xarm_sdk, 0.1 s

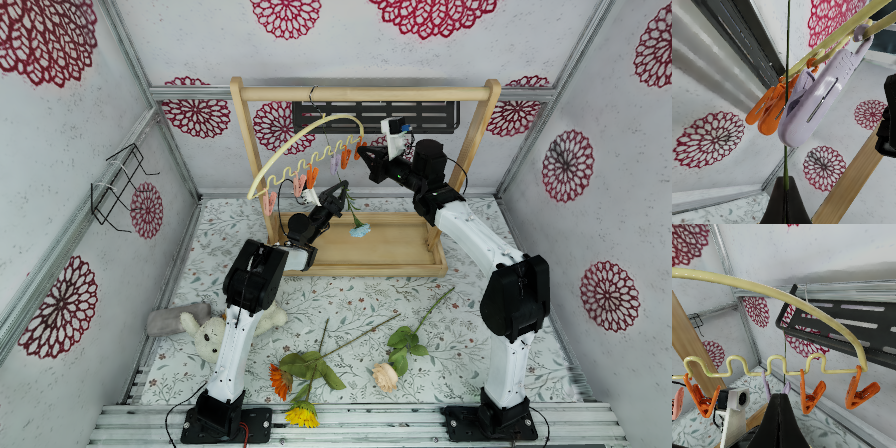R 537 -17 385, 66 75 0, 74 -64 -20, 0. L 554 27 253, 67 -60 44, -71 -35 61, 1. Camera -122 59 891, 64 -1 -77, -1 -100 0
right.set_servo_cartesian([537.5, -16.6, 385.3, -91.2, -78.6, -39.8])
right.set_gripper_position(0)
left.set_servo_cartesian([553.9, 27.3, 253.5, 54.2, -41.4, 73.4])
left.set_gripper_position(11)

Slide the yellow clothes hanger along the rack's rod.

right.set_servo_cartesian([539.4, -15.5, 380.4, -94.5, -78.2, -36.8])
left.set_gripper_position(0)
